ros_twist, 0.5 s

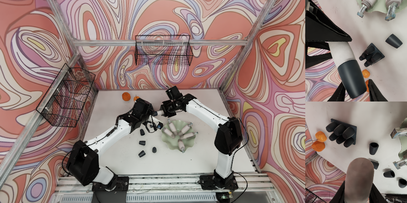R 381 2 172, 27 49 -83, -83 -32 -46, 33. L 358 75 194, 65 -36 -66, -47 49 -73, 36. Camera -119 65 896, 63 0 -78, -1 -100 -1

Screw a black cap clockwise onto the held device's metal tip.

right_twist: {linear: {x: 0.000, y: 0.000, z: 0.000}, angular: {x: -0.01, y: -0.01, z: 0.01}}
right_gripper: {position: 0.000}
left_twist: {linear: {x: -0.013, y: -0.023, z: 0.022}, angular: {x: 0.14, y: -0.08, z: -0.44}}
left_gripper: {position: 0.062}
